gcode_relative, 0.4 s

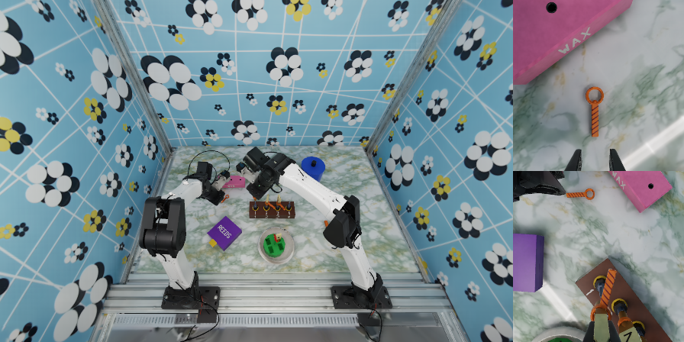R 346 74 173, 22 29 -93, 78 -62 0, 8. L 393 237 56, 32 -25 -91, -60 -80 0, 21. Camera -116 65 884, 62 0 -78, 0 -100 -1

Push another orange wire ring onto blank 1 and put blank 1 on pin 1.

T1 G91 G1 X0.1 Y-1.5 Z-7.6 A-0.5 B0.5 C0.0 S0.0
T2 G91 G1 X0.0 Y0.0 Z0.0 A0.0 B0.0 C0.0 S22.1
